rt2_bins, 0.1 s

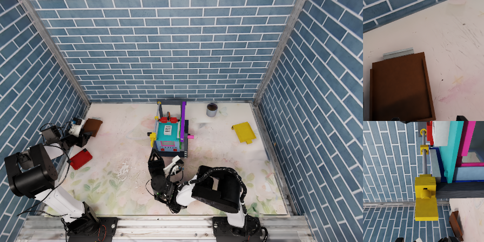R 259 46 169, 97 24 1, 1 1 -100, 39. L 436 449 96, 84 -22 -50, -35 -92 -17, 49. Camera -120 -86 875, 63 1 -78, 0 -100 -2

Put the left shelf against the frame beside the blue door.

0 128 128 128 128 128 128 149 127 132 127 126 130 132 121
